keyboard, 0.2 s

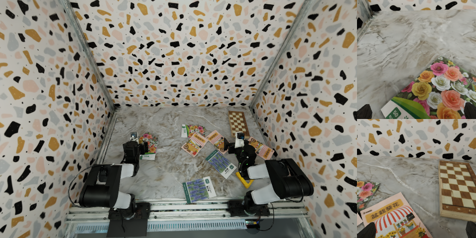R 352 782 500, -6 23 97, 100 -3 7, 95. L -248 813 486, -15 45 88, 99 5 14, 95. Camera 902, 1 76 64, 100 -2 0

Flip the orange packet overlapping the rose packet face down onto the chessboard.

L> d8 s1 i1 l2 x5
